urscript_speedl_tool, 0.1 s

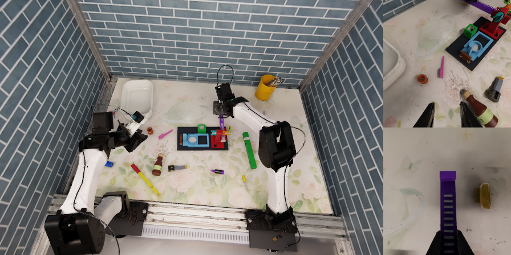R 170 833 606, -1 83 56, 100 2 -1, 18. L -188 728 391, 53 68 51, 70 0 -72, 33. Camera 911, 2 86 51, 100 -2 0

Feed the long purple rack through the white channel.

speedl(in_tool([0.000, 0.000, 0.000, 0.00, 0.00, 0.00]), a=5) # right
rq_move(245) # right
speedl(in_tool([0.000, 0.000, 0.000, 0.00, 0.00, 0.00]), a=5) # left
rq_move(162) # left
